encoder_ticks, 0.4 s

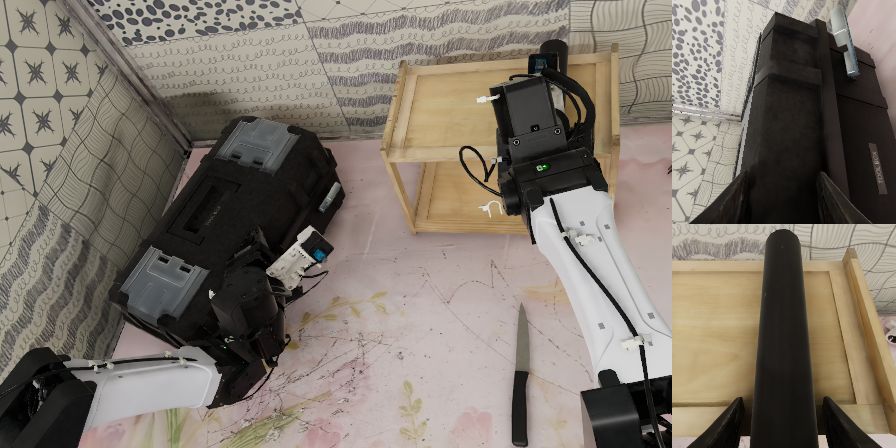R joints 18 109 101 -33 15 11, 524 -182 227, 76 -3 -64, -3 -100 1, 60. L joints -27 94 36 43 -46 63, 415 227 147, 92 33 -20, -8 -35 -93, 51. Camera 0 -205 866, 50 36 -79, 19 -93 -30
2258,3284,3191,1676,2214,2178,60,1740,3120,2462,2541,1521,2761,51

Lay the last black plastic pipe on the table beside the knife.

2258,3284,3191,1676,2214,2178,60,1673,3177,2453,2661,1427,2784,50
